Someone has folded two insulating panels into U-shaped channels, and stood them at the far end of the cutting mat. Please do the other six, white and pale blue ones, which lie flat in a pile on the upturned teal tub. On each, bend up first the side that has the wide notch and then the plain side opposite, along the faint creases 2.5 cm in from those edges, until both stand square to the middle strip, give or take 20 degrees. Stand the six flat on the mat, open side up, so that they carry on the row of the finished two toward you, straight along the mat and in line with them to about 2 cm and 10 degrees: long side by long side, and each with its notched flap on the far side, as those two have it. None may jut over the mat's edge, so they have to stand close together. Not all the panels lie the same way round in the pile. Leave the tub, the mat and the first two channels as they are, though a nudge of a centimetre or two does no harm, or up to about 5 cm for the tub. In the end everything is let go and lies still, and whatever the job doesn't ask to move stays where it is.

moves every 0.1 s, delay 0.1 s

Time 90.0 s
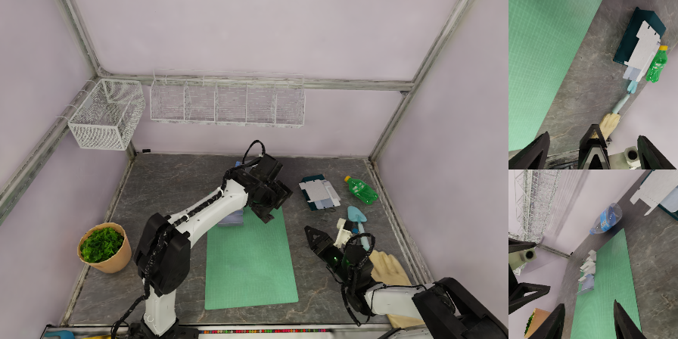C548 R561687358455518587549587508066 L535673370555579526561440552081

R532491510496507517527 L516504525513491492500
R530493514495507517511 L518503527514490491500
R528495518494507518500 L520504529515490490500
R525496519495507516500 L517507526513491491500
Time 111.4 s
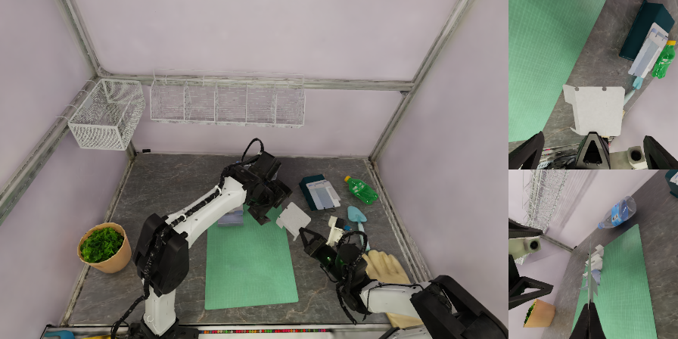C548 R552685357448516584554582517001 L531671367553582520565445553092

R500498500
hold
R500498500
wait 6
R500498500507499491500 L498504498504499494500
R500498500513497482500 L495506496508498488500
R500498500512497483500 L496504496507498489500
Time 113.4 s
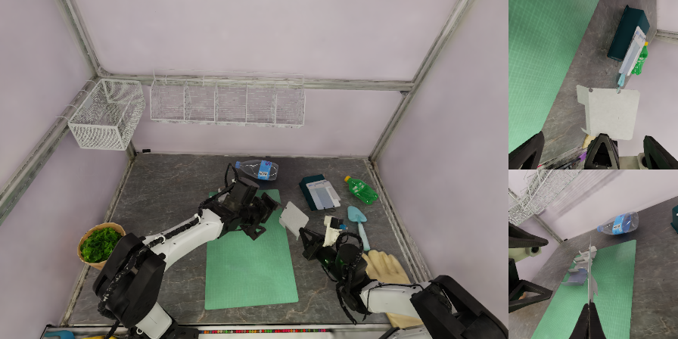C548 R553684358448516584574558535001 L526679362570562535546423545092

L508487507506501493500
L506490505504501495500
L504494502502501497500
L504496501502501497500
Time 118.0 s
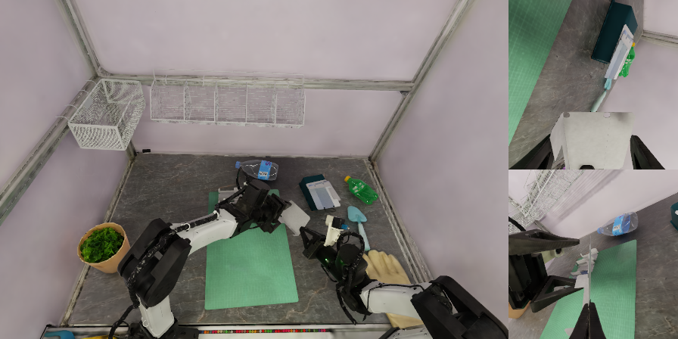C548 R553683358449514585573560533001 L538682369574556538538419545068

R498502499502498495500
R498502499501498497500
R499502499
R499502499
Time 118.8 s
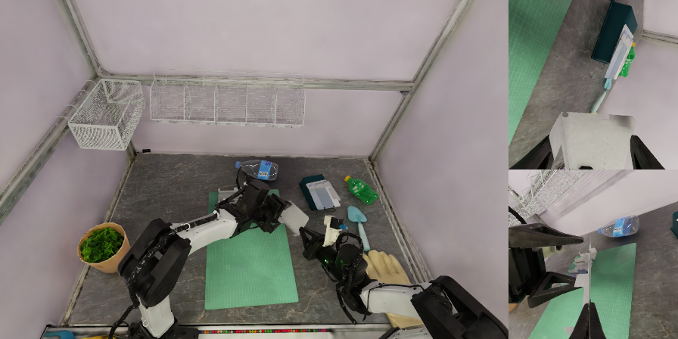C548 R553683358448514584575556537001 L538682369574556538538419545068

hold
hold
hold
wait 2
R500501500500500499500 L499502499500500500525
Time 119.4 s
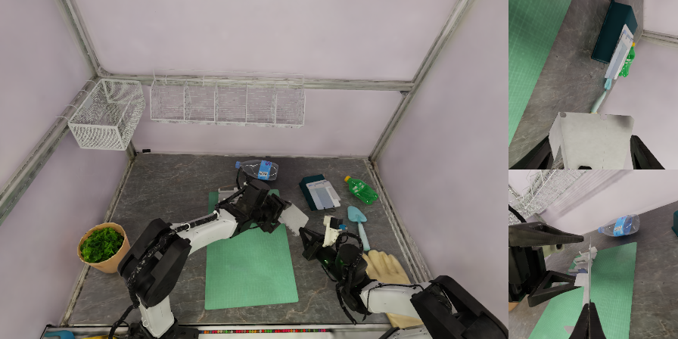C548 R552683357448515584574556537001 L538682369574556538538419545068

L499502499500500500525
R500500500507499490500 L499501499500500500514
R500500500513497481500
R500499500525494463500
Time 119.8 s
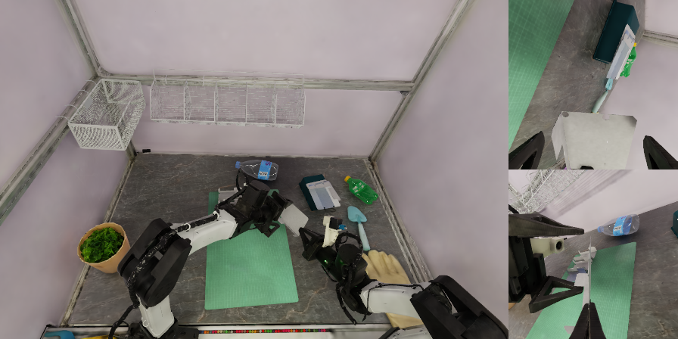C548 R552684358448515584577550539001 L537683369574556538538419545092

R501499501534492450500
R501499501541490440500
R501498501544489435500
R500498500535491448500
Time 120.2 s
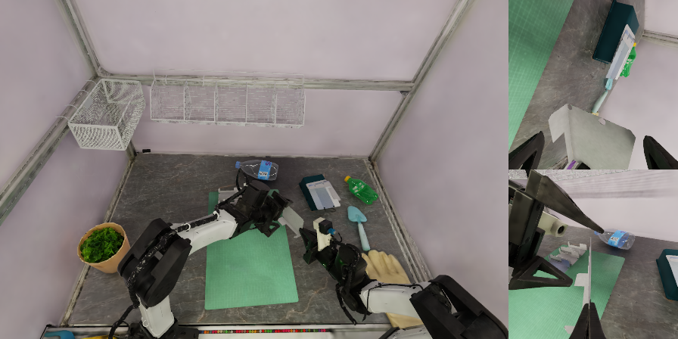C548 R552683358447514583584492554001 L537683369574556538538419545092

R499498500526494463500
R500497500517496477500
R500496501511498486500
R501496501507499492500 L504498495500500500460
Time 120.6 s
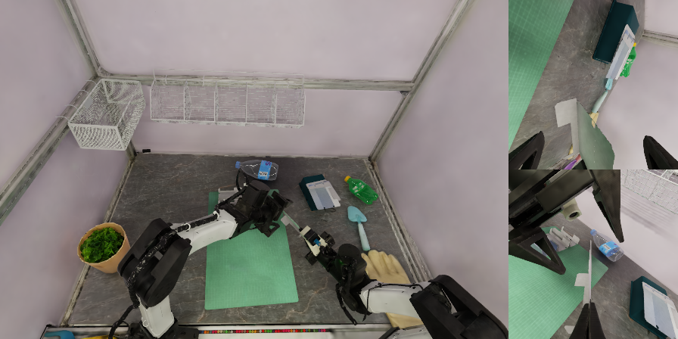C548 R552682358446515583572457554001 L537683369574556538538419545092

R500496501505499496500 L508497492500500500460
R500496501503500498500 L509495490500499500477
R500496500 L507495492
R500496500 L505494494
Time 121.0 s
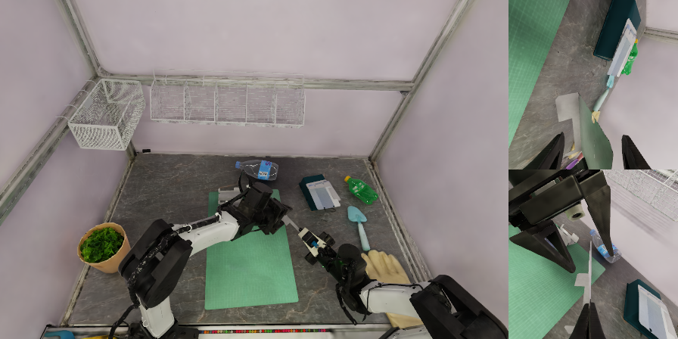C548 R552682358446515583570453554001 L540683366574556537540419544051

R501496501 L504494495
R500496501 L505494494
R500496500 L506493493
R500496500 L506493493
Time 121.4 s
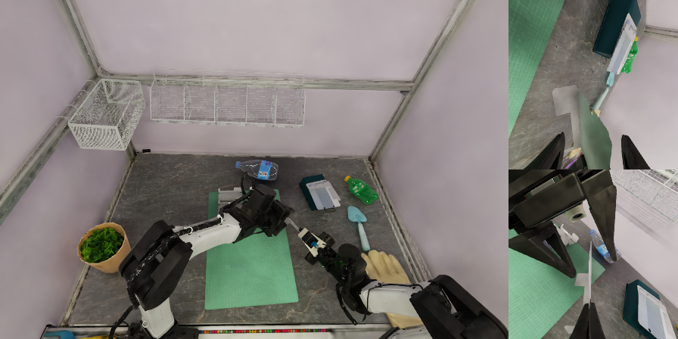C548 R552682358446515583570453554001 L541682365574556537540419544051

R500496501 L504493495
R500496501 L502494497
R500496500 L500494499
R500496500 L499495499
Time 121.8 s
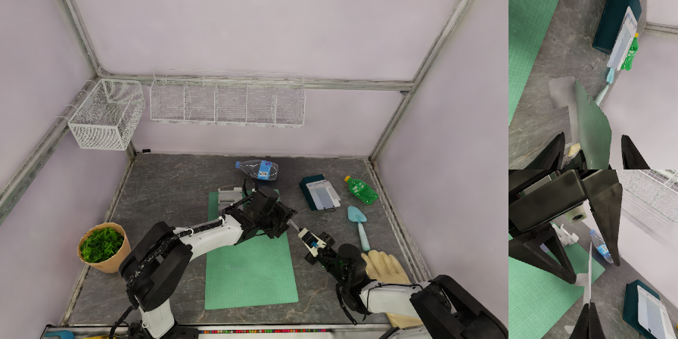C548 R552682358446515583570453554001 L543682364574556537539419544051

R500497500 L500495499
L500496499
L500498499
hold
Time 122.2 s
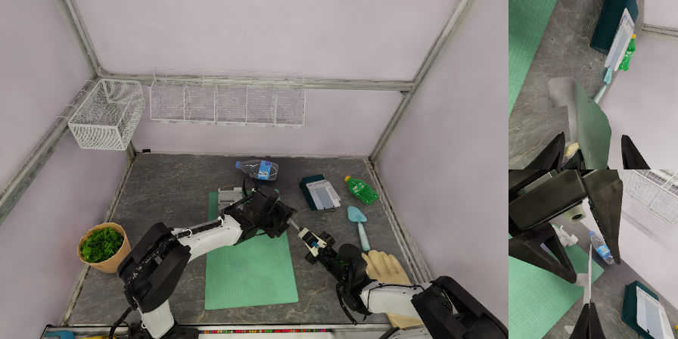C548 R552681358446514583570453553001 L543681364574556538538419545051

hold
hold
L500499500500501500471
R500500500501500499500 L500499500500501500471
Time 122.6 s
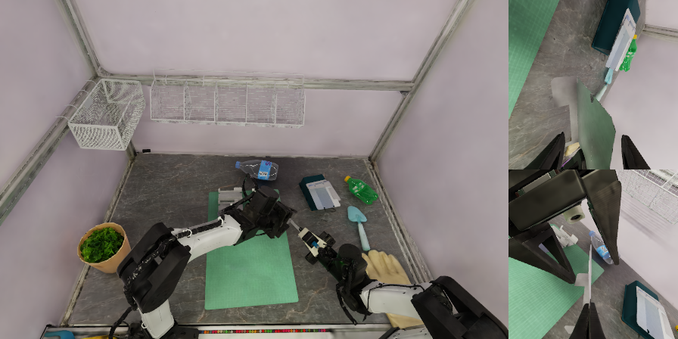C548 R552681358446514583570453553001 L542681363574556538538420546038

R500500500498501504500 L501498500501500500485
R500500501494502509500
R500500501483505526500
R500500501473507541500
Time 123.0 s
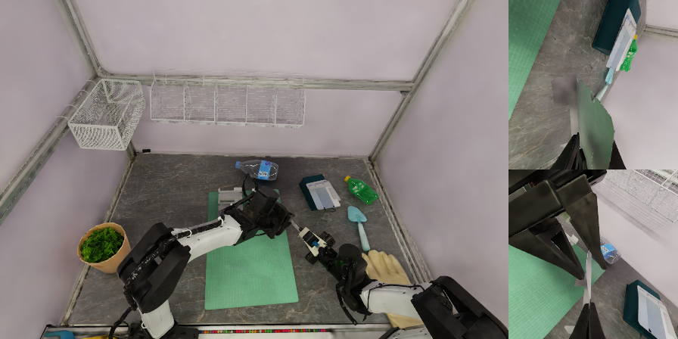C548 R552681358446514583574460554001 L542681363573556538538420546023

R500500501465509552500
R500500501461510558500
R500500501460510561500
R500500501459511562500
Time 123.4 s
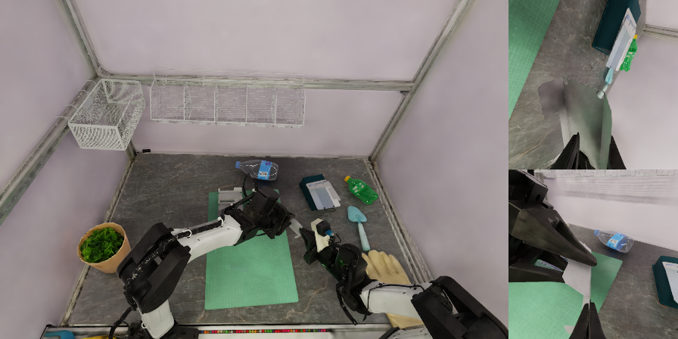C548 R552683357447515583584519550001 L542681363573556538538420546023

R500500501469508547500
R500500501479506531500
R501500501489504517500
R501500501494503510500
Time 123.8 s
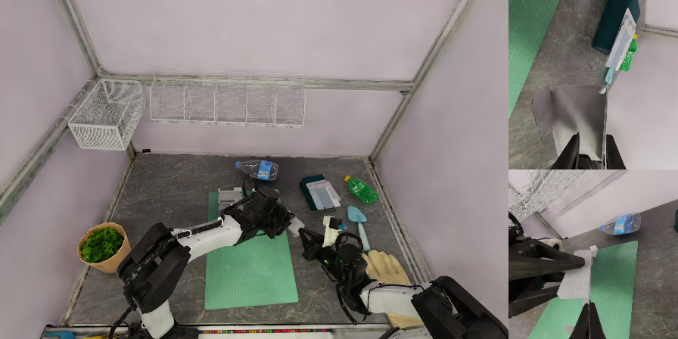C548 R552684357447515583572560535001 L542681363573556538538420546023

R501500501496502506500
R502500502498502504500
R502500502500501500500 L502497502
R501500501503500496500 L503495504
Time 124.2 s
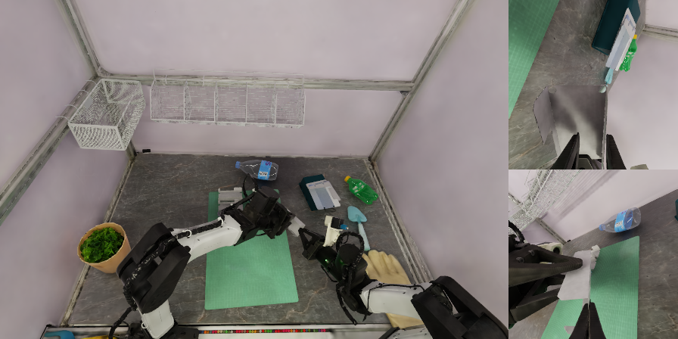C548 R552684357447515583569564532001 L542681363573556538538419545023

R500501501504500494500 L504493505
R500501500505499492500 L504495505
R500501500505499491500 L503500503
R500502501504499493500 L501506501497501502500
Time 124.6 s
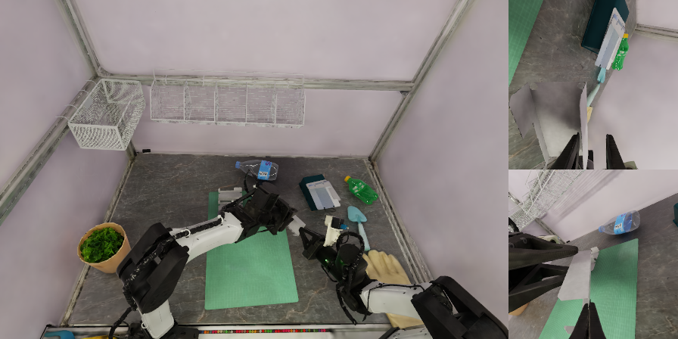C548 R552683357448515584572561534001 L544675365575553540536417543023

R500502500503499494500 L500510500497501503500
R500502500502499496500 L499512500497501503500
R500502500501499496500 L499512501498500503500
R500502500501499497500 L499512501498500502500
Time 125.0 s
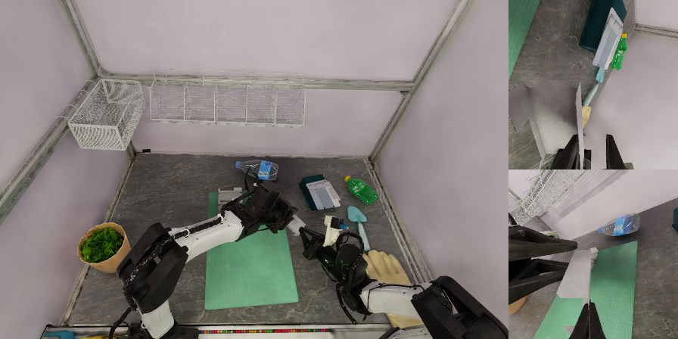C548 R552683357448514584573558535001 L544675365575554539536418543023

R499502500 L499512501498500502500
R499502499 L499512501498500502500
R499502499 L499511500498500502500
R499502500 L500509500
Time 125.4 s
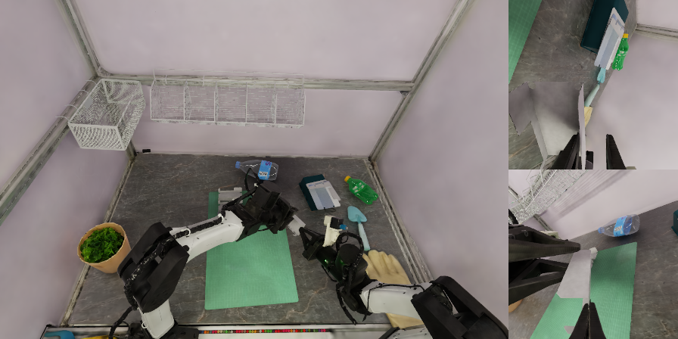C548 R552683357448514584574556536001 L544677365574555539537418544023

R499502500 L499505499
R499502499 L499502499
R499502500
R499502500
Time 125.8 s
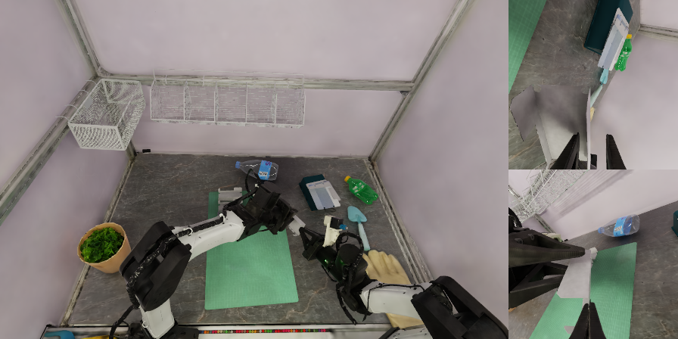C548 R552683357448514584574556536001 L544678365574556538538419545023

hold
hold
hold
hold
L499503498499500500478
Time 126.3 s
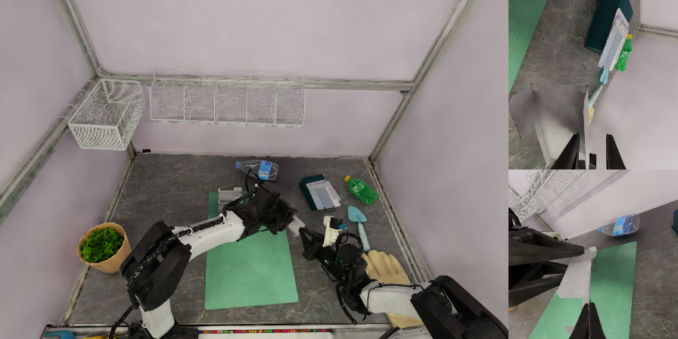C548 R552684357448515584574556536001 L544678365574556538538419545023

L498505498499500500478
L498504498499500500493
hold
hold
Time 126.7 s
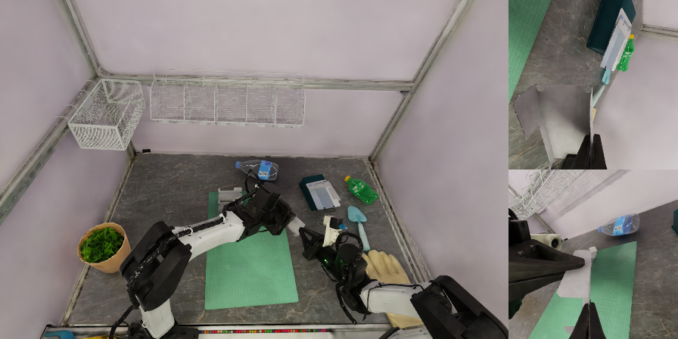C548 R552684357448515584574556536001 L544679365573557538539420545001

hold
hold
hold
hold
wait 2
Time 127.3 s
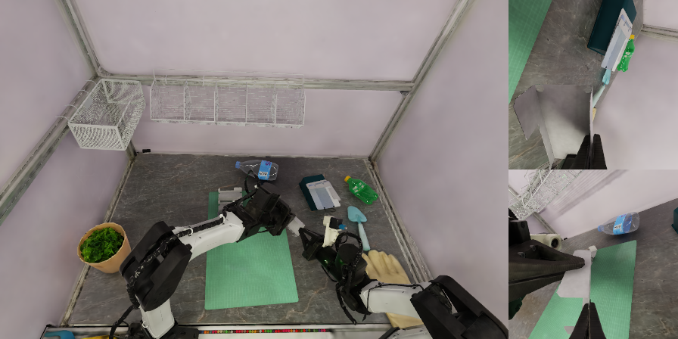C548 R552684357447516584574556536001 L544679365573556538538419545001

hold
R501499500501500500540
R501499499501500500540
R509496487501500500525
R517494474 L500498501
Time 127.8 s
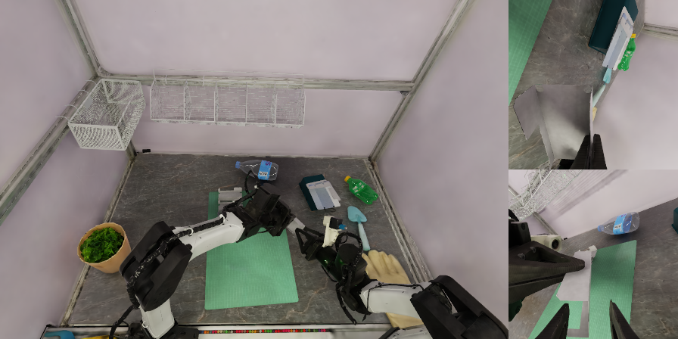C548 R552684357447515584574557536039 L544679364574556537539420545001

R518495472 L500498501
R528503481496504505540 L500498501
R535514492490508510540 L500498501
R542523501485510514534 L500498501518513509500
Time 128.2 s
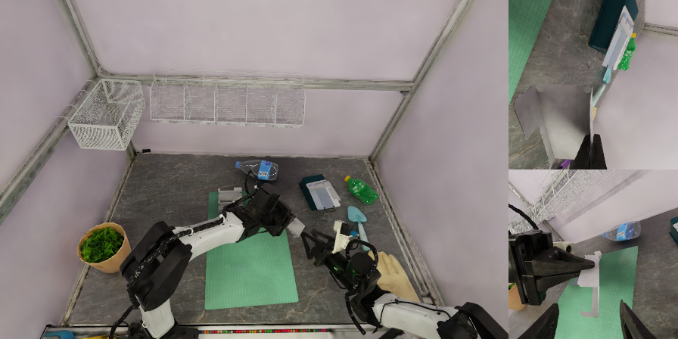C548 R560680352450511586572560534078 L544679364574556537539420546001

R540521506485510518514 L500498501535526519500
R535518513486510520507 L500498501550537527500
R530519516487509522500 L500498501557543531500
R526516520489509523500 L500498501561545533500
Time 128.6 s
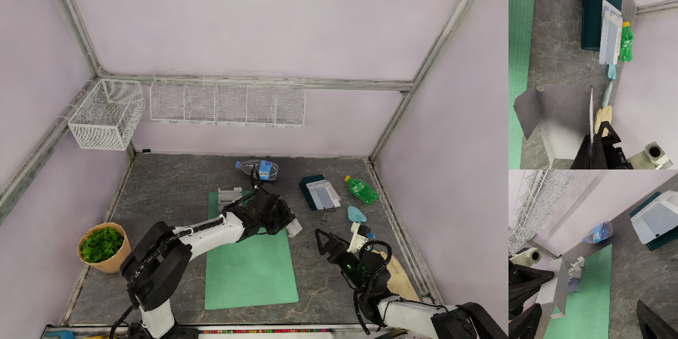C548 R574688356461518590564576513092 L544679365574557537560420503001

R525509524491509523500 L500498501563547534500
R522501529494510523500 L500498501564548534500
R521497533496511523500 L499498502565548535500
R519501534494511523500 L488499499546538531500
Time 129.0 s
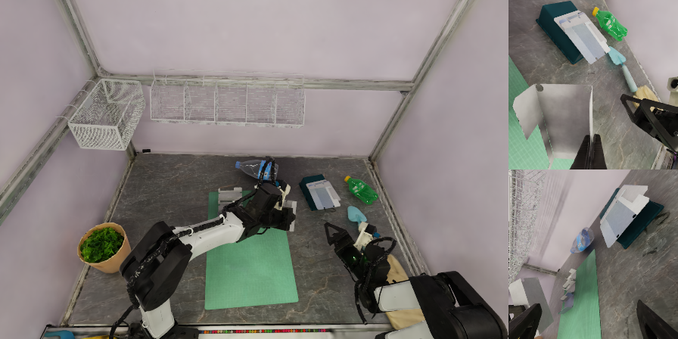C548 R582694364468521592547588496092 L544679365573558536565459436001

R519506534493511523500 L476499496528527527500
R518505536492512523500 L465499494513517524500
R517507536491512523500 L460494495506512522500
R513507538490513522500 L461493494502510521500
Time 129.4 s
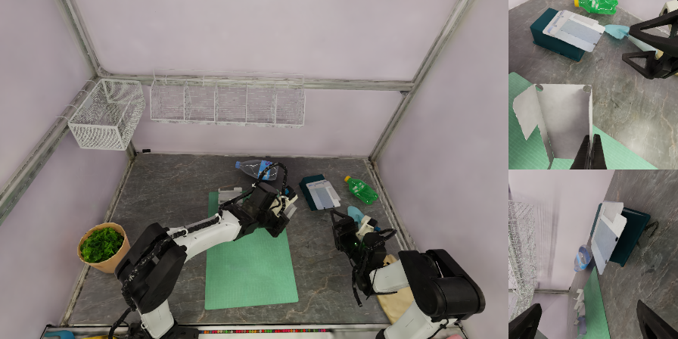C548 R586695376474521594525596486092 L536680364565568533555488417001

R511511538487514522500 L461497491499510521500
R507514531488511515500 L459502489497509521500
R504515523490508509500 L456505488496509522500
R504516510492505504500 L456506488495508522500
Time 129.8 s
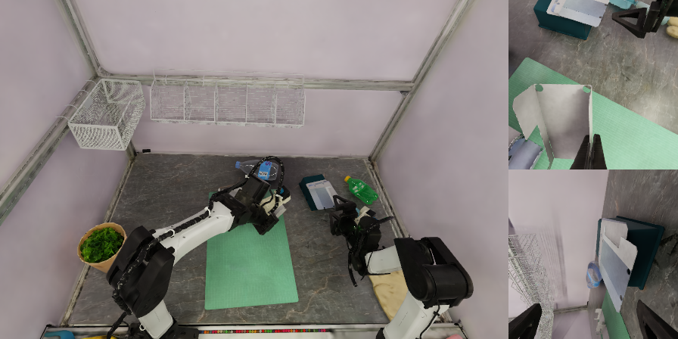C548 R588695389479522595506598479092 L525680362554580527549496413001

R502515503493503502500 L456505488495509522500
R502511499495502500500 L456506488495509521500
R501509499496502500500 L455509488495509522500
R501508499497502499500 L455513488494510522500
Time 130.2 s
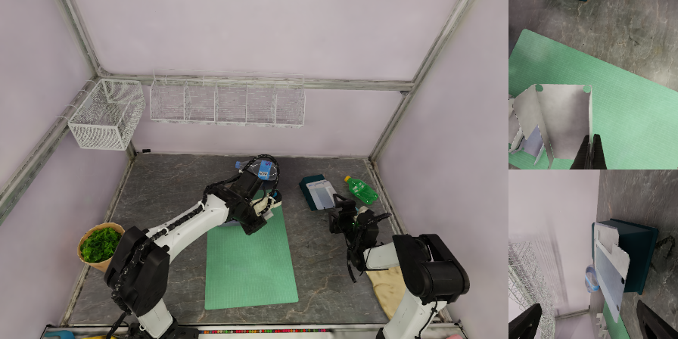C548 R588697389480525595503597475092 L514682360540590519544500410001

R501507499497502499500 L456515489494511522500
R501506499 L459519490493512522500
R500504499 L460525490492513523500
R500502499 L465532490491515523500
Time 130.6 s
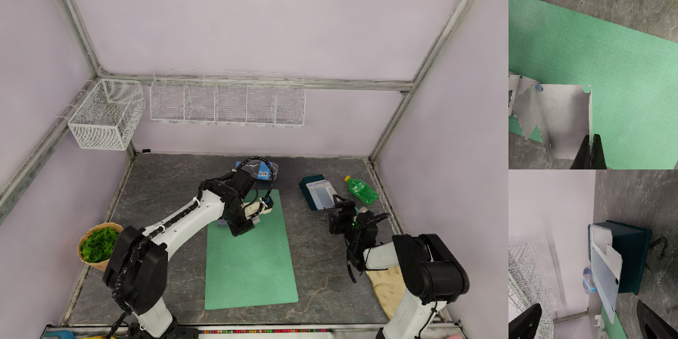C548 R588698389482527594503596473092 L504685358525596513535503406001

L467536490490516523500
L473538492490518523500
L477540493490520523500
L482537497492515517500
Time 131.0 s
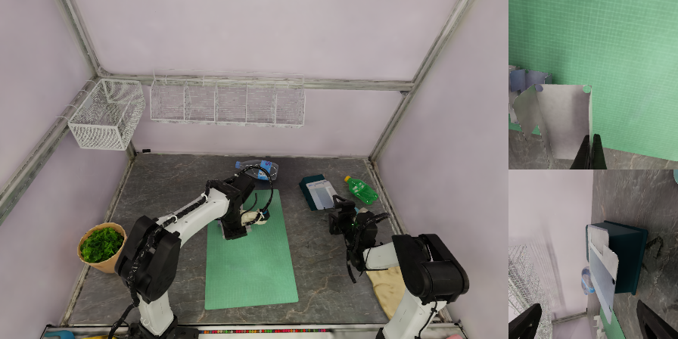C548 R588698389482528594503596472092 L497696357507600503520502402001

L487531500494510511500
L490525502497506507500
L492519500497504505500
L491519501496503505500
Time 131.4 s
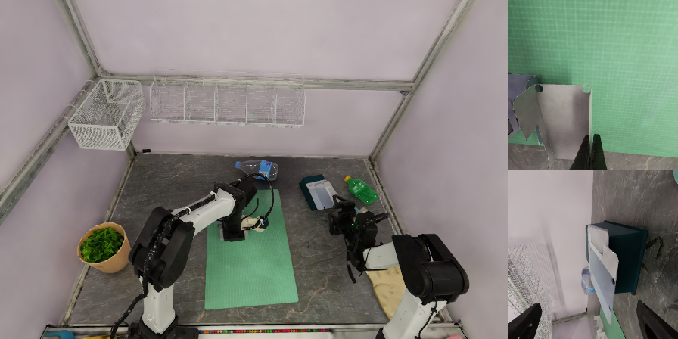C548 R588698389482528594503596472092 L497703359502600502512501401001

L490518502496502505500
L490518502496501505500
L490516503496501505500
L491514502496501505500
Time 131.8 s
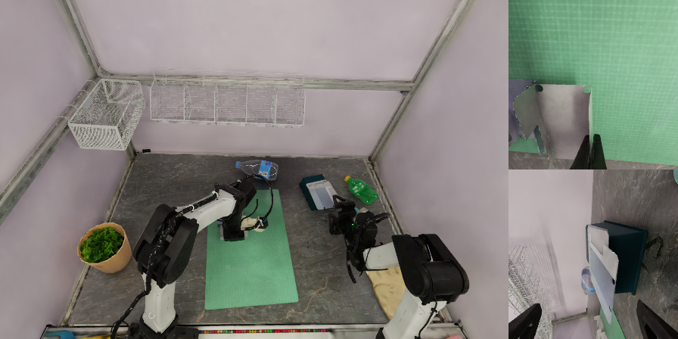C548 R588698389482528594503596472092 L497706361502600502512501401001

L490514503496501505500
L491513504496501504500
L492510503497501504500
L493507502497502504500
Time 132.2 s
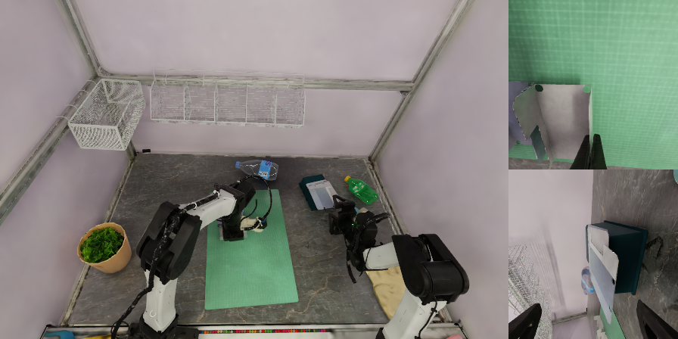C548 R588698389482528594504596472092 L496709362501600501512501401001

L494505499497502504500
L493505499496501504500
L493506498496501504500
L493506497496501504500
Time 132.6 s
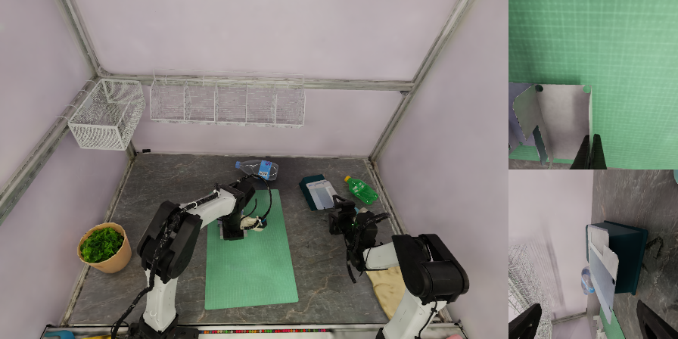C548 R588698389482528594504596472092 L496709363501600501511501401001

L493505496496501504500
L494503496497501503500
L496501497
L498500498
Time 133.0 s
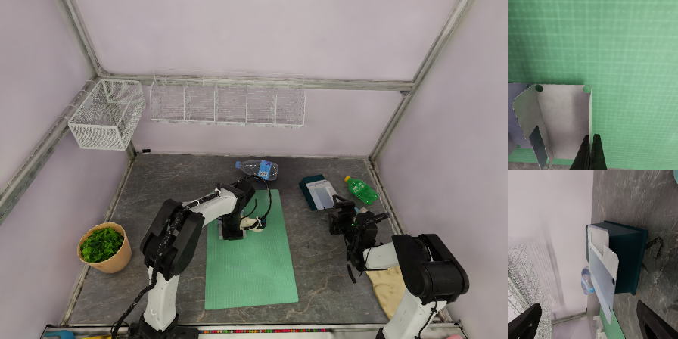C548 R588698389482528594504596472092 L495710363498600499510499401001

hold
hold
hold
hold
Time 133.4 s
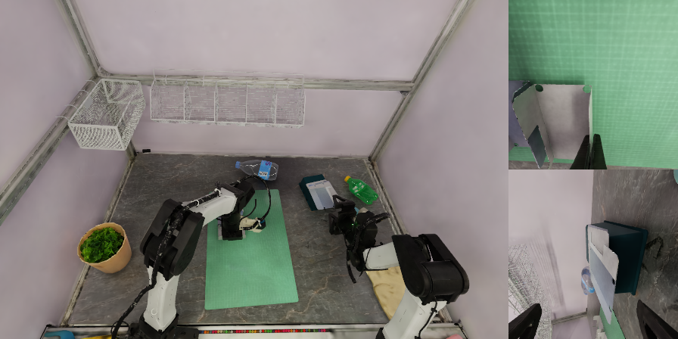C548 R588698389482528594504596472092 L494710362498600498510499401001

R498502505 L499502502
R497504509 L498503505
R497504510 L499503505
R497506513 L499504505
R498506512 L500504504
R498507513 L500504504
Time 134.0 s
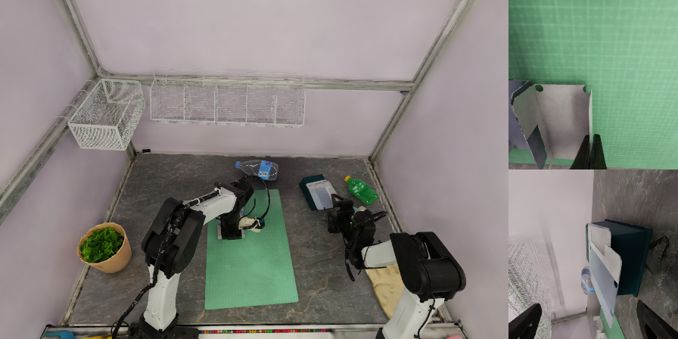C548 R587699391481528594504596472092 L493711363497600497510498401001

R499505511 L500504504
R500502509 L501503504
R501497506 L502502504
R502496505 L502501504
